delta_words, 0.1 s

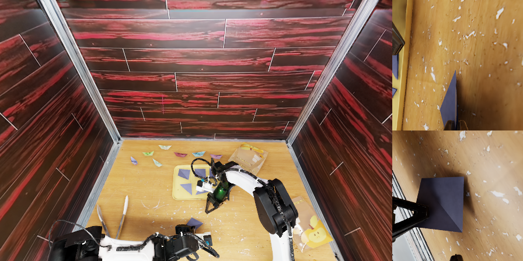R 44 820 293, -54 70 -48, 48 72 51, 0. L -21 843 225, 41 66 63, 13 64 -76, 2. Camera 888, -1 71 70, 100 1 0

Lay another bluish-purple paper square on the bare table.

R left 16 down 8 near 3 ccw 2 tipleft 1 L right 9 up 2 near 3 tipnear 1 tipright 3 close 1
